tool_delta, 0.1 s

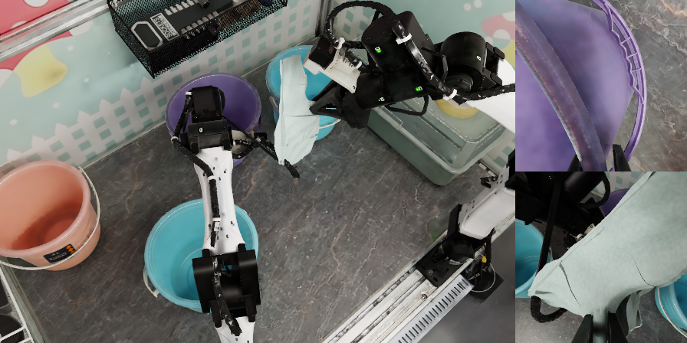R 108 580 488, -72 65 24, 31 0 95, 9. L -100 799 553, -7 85 53, 9 53 -84, 13. Camera 962, 0 86 52, 100 0 0

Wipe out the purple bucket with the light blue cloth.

R500500500500500500491 L500503503500502500487
